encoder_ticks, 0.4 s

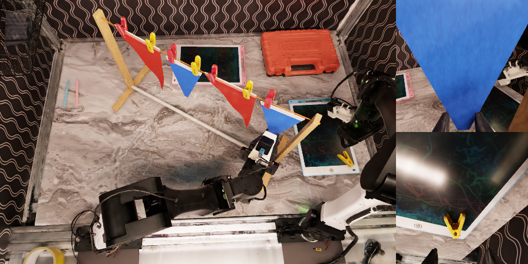R joints -24 102 76 -71 12 -49, 252 -456 83, -21 -15 -97, 44 -90 5, 46. L joints -76 115 61 54 -43 -6, 239 -175 194, 84 -54 0, -54 -84 9, 27. Camera -7 29 866, 37 -1 -93, -4 -100 -1
1779,3211,2914,1241,2190,1494,46,1179,3357,2744,2662,1556,1983,27

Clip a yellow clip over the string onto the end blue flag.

1771,3239,2892,1233,2216,1484,47,1179,3357,2744,2662,1556,1983,20
